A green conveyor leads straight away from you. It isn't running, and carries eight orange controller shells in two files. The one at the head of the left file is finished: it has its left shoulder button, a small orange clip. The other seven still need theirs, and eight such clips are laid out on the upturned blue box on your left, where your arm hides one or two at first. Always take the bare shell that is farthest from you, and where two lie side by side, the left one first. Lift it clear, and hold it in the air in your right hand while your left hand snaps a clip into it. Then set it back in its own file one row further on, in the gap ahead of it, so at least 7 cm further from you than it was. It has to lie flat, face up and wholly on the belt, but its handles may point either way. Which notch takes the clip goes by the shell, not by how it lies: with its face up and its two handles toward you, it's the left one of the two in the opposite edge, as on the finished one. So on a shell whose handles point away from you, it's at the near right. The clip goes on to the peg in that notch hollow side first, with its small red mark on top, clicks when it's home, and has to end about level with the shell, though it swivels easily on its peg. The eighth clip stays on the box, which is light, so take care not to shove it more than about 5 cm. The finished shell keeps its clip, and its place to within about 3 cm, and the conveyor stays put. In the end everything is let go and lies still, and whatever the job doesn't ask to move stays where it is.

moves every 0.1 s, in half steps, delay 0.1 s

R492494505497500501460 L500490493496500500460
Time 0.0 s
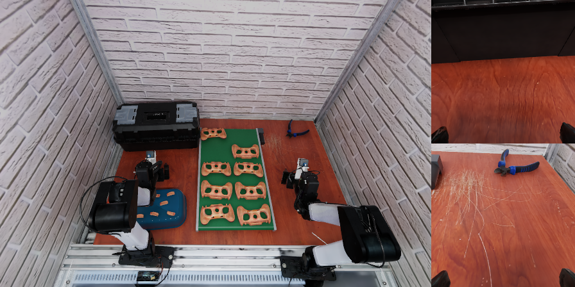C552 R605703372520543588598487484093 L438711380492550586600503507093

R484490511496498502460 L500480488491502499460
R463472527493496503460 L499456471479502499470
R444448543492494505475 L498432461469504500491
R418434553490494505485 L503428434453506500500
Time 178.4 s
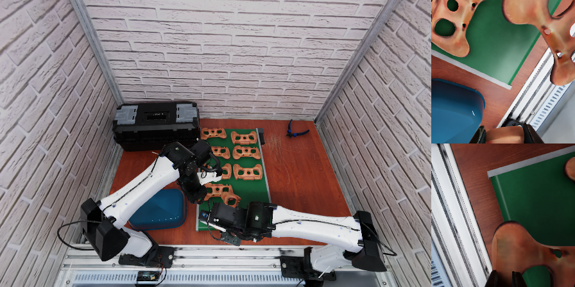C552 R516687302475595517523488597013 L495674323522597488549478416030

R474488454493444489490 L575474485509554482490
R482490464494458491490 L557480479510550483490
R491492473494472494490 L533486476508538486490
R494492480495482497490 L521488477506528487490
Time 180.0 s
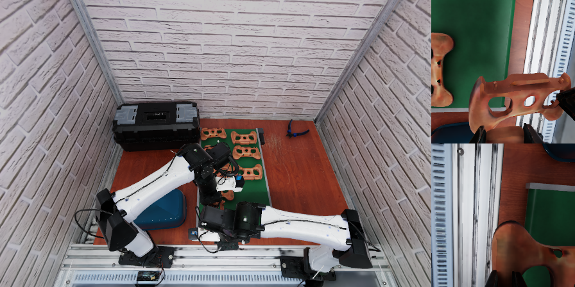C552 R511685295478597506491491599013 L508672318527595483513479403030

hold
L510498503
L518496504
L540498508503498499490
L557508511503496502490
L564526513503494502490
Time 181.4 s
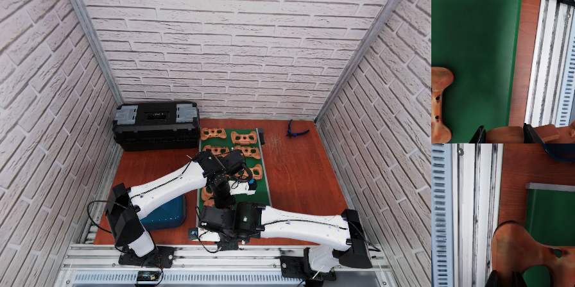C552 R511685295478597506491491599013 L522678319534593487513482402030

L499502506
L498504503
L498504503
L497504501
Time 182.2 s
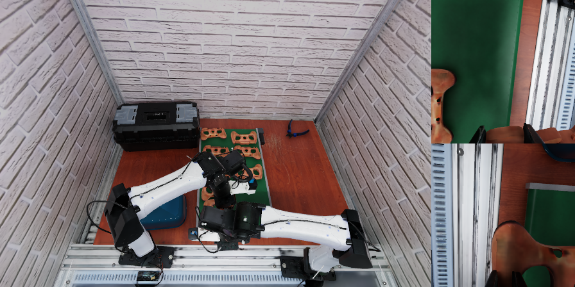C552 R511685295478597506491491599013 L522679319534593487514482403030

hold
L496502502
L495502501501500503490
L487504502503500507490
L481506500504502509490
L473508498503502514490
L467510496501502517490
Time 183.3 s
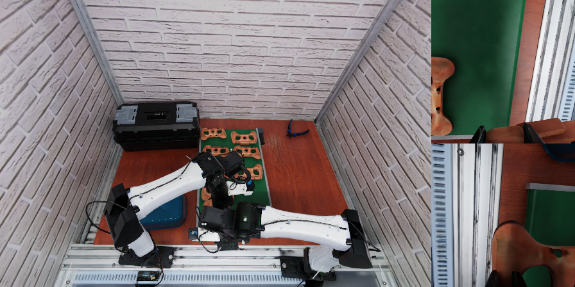C552 R511685295478597506491492599013 L518680319528595488515483403030

R547504515503512483490 L429522478491502534490
R566506519503518476490 L411528469487502544490
R581504524507522469490 L393530461482502552490
R600504528508526463490 L373532451479502562490
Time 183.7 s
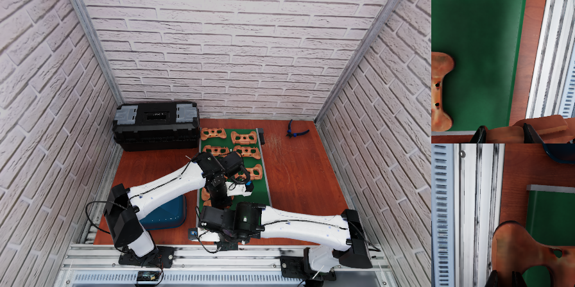C552 R511685294478597506491492599013 L517680319526596488515483403030

R597504529508524463490 L382526452479502558490
R596504528510524464490 L384526453479502558490
R596504528510522464490 L384526453479502558490
R596504528510524464490 L385526451479502558490
R596504528510522464490 L385524451479502558490
R596504528510522464490 L385526451479502558490
R596504528510522464490 L385526451479502558490
R596504528510522464490 L386524452477502556490
R596504528510522464490 L386524452477502556490
R596504528510522464490 L386524452478502555490
R583504525508520467490 L401520459485502547490
R569504521507516474490 L419518465492500540490
R558504516506514478490 L434514469498500534490
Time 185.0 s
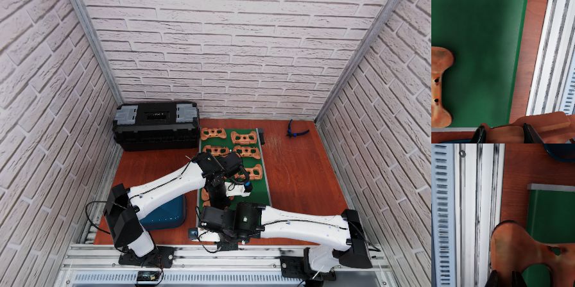C552 R511685294478597505492493599013 L516681319525596488516484403030

R547504515506510483490 L451512477505498526490
R537506508504506486490 L466510486509498520490
R525504508503504490490 L481506493513496510490
R514504504501500494490 L498502499515496502490
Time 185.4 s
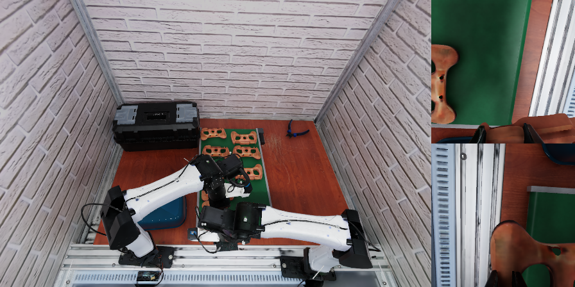C552 R510684294477597505491492599013 L515680319525597493517489402030

R500502500500498500490 L512500507518496497490
R503504502 L510500506514498497490
R505504503 L507500504510498499490
R504504505 L507500504507500500514
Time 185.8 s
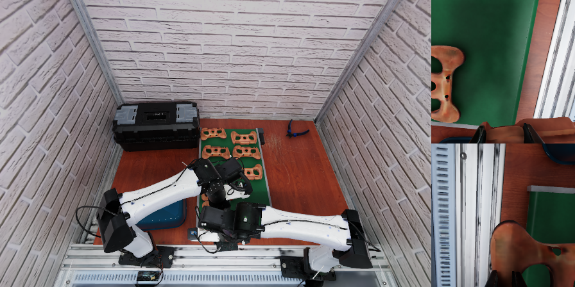C552 R511685294477597505491493599013 L516680319526597500519495402030

R504504505 L507500504506500501513
R504504505 L507500504504500500511
R504504505 L505500503
R505504503 L502502504
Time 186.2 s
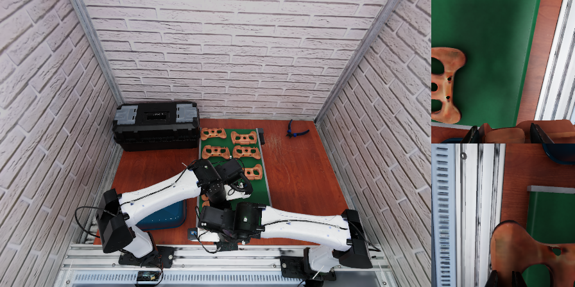C552 R511685294477597505491493599013 L516680319526596501519496402042

R503504502
R504504500 L501494503
R504502500 L502488501497502501500
R504504500 L493470508496498500500
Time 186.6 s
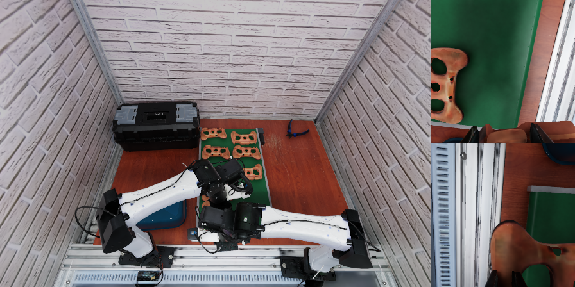C552 R511685294477597505491492599013 L516680320526596502519497402042

R504502500 L482458510493494500500
R506504509500506500490 L452456518491482504500
R508504517502512501490 L424460524489472507500
R519506537503530507490 L391474525488460509500
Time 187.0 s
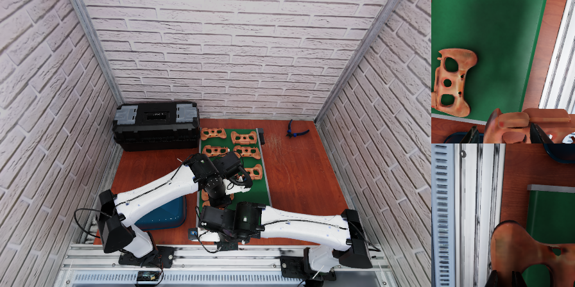C552 R511686295478597505492493599013 L513674324527596504526497404042

R526504553505544510490 L372480523491454506500
R534500575507562516490 L359494517494450506500
R533496588509574520490 L352512513492448509500
R534496598510580522490 L355524515491448511500
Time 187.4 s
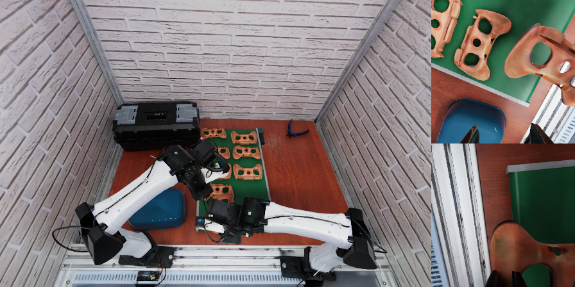C552 R517689303478597511512491599013 L495670329525596510548496412042

R535500601512584523490 L358526519491448511500
R535500601512586523490 L362528519492450509500
R533498600513586524490 L367528515493454508500
R533498600513586524490 L381536512493456508539
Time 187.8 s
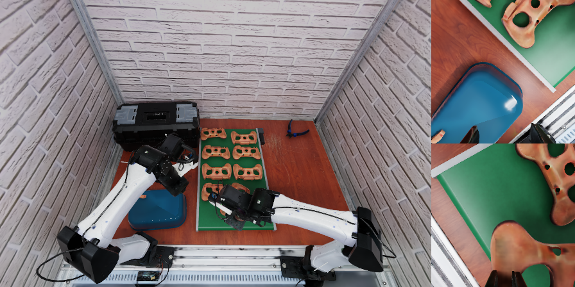C552 R524692318479595524551490586013 L472674334517597515575497433042

R535498601514586523490 L393544510494458506539
R535502596514586523490 L417548510496464507520
R531510591514586523490 L432546515500466504500
R528528578514586520490 L457534513502476504500
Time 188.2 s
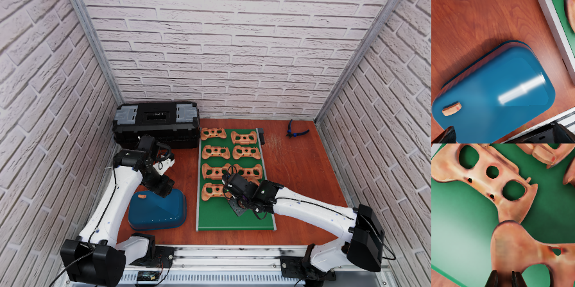C552 R532694333484591537585493553013 L454681335509598515590498457080

R524542568512586519490 L467524513503482502500
R519550554511578516490 L481512507502490501500
R515548544514570516490 L488506504502494501500
R507542535513554513490 L496502500
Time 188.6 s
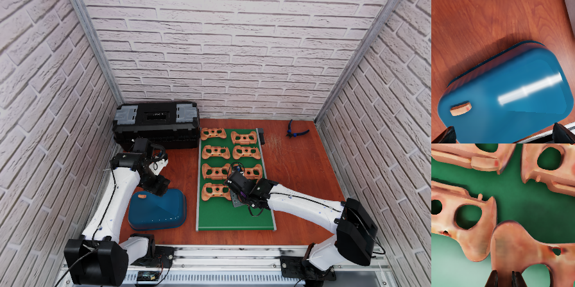C552 R535702341494590544598497519013 L450684337507598517593500463080

R506538529513540510490 L495504497
R500530523510528506490 L496504495
R500526519509518505490 L496504495
R498516515508512502490 L496502495
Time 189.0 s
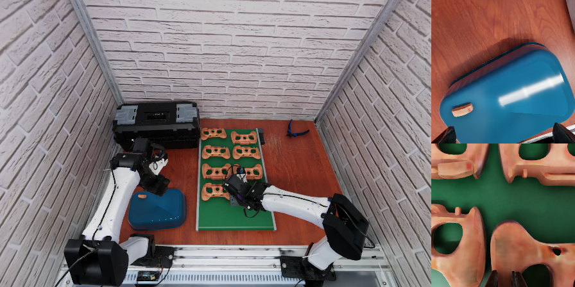C552 R535708343497589546600501505013 L450684337507598517593500463080

R500510512506510501490 L498502496
R503504511507508500490
R504502509505508499490
R505502508507506497490
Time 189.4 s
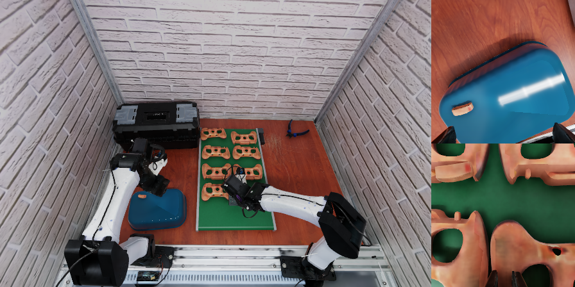C552 R534709343496588547600503504013 L450684337507598517593500464080

R506502509505506496490
R506502509505506496490
R506502506504506498490
R502500504
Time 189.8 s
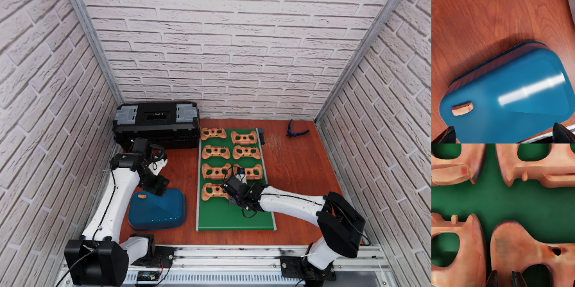C552 R535710344498588548600501502013 L450684337507598517593500464080

hold
hold
hold
hold
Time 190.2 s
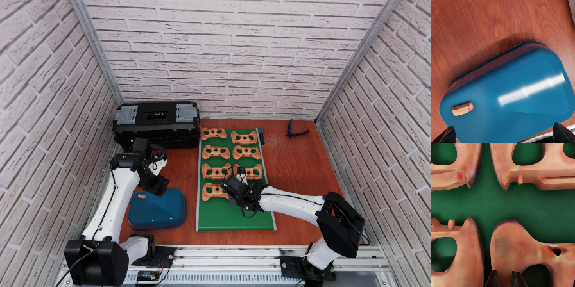C552 R535710344499587549600501500013 L450684337507598517593500464080

R500496500500498500514
R500494500500498500511
R500484500500498500511
R499474497
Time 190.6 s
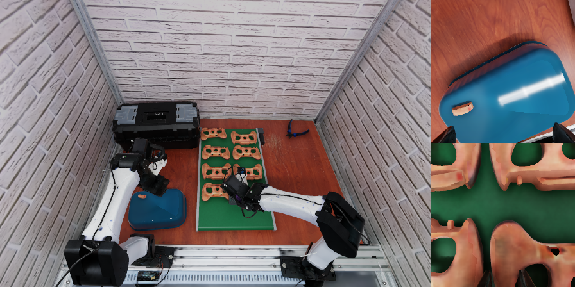C552 R535710345499587550600501500023 L450684337507598517593500464080

R505452499
R509428501499498502500
R534408506496500502540
R559402510493500503540
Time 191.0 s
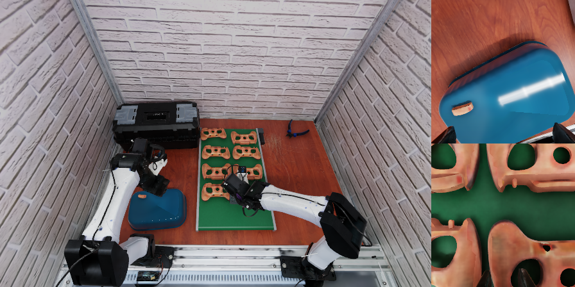C552 R537705345500587549600500500033 L450684337507598517593500464080

R596422512487498502536
R614440509482496499517
R623458505478492498509
R624468500477488500500
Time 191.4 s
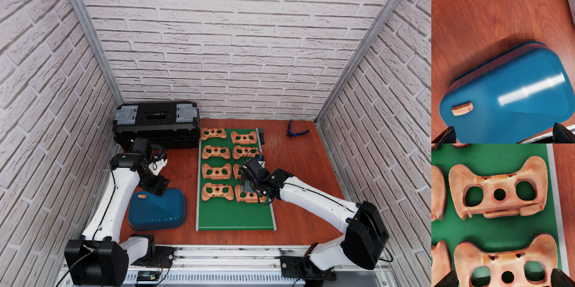C552 R556692352504588547600501491079 L450684337507598517593500464080

R622472499476486502500
R618472499477484503500
R612470500477482503500
R606462506480482506500
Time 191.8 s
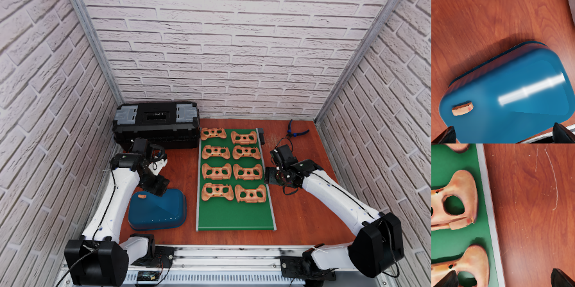C552 R580690355508593537599497487079 L450684337507598517593500464080

R594460508483482508500
R580466507484480507500
R548482499484480507500
R524488496488480509500
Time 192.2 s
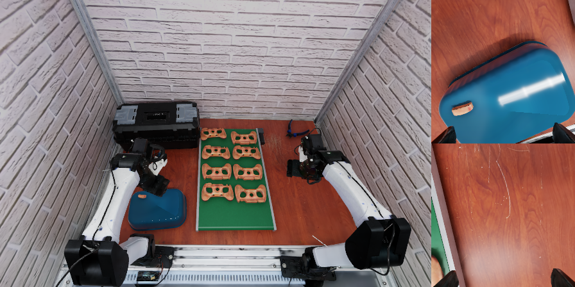C552 R598685358508594532599496485079 L450684337507598517593500464080

R498492492492482509500
R488490493497484510500
R483490494497488510500
R483490497499490509500
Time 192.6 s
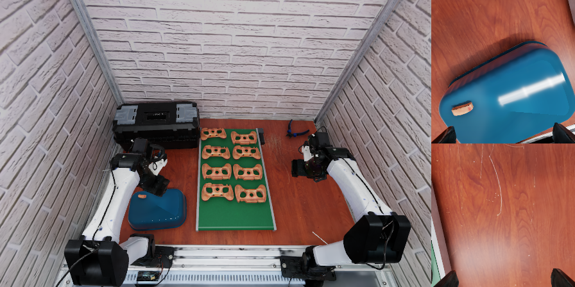C552 R601685357507596528599496490079 L450684337507598517593500464080

R484490500499492509500
R484490500499492509500
R487490499500494507500
R491494499500496504500
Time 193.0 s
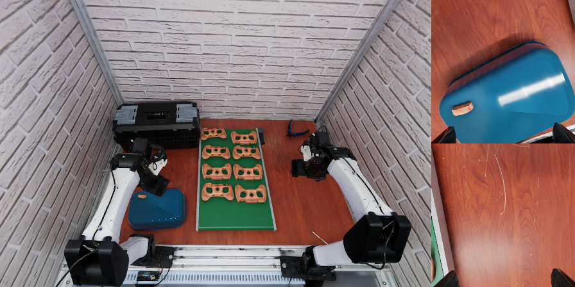C552 R600684357504596528600498492079 L450684337507598517593500464080

R497498498
R498498499
hold
hold
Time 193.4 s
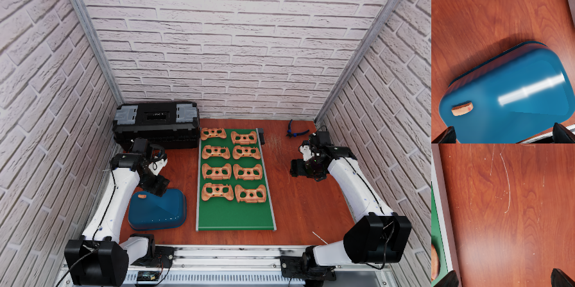C552 R599684357502596528600500494079 L450684337507598517593500464080

hold
hold
hold
hold
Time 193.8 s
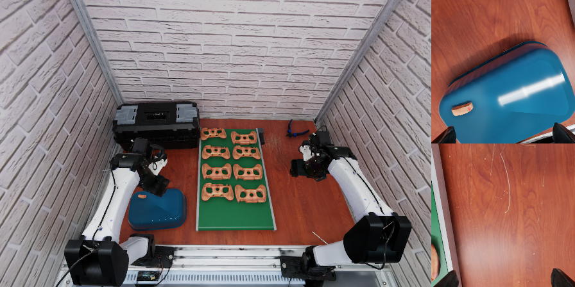C552 R599683357502596528600500494079 L450684337507598517593500464080

hold
hold
hold
hold
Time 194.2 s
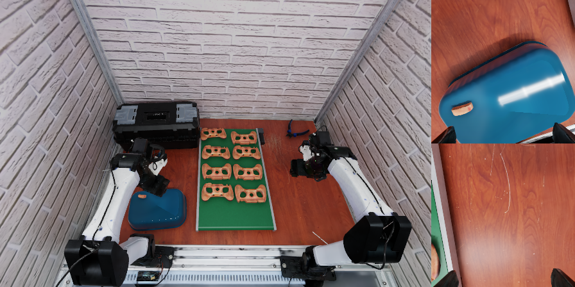C552 R599683357502596528600500494079 L450684337507598517593500464080

hold
hold
hold
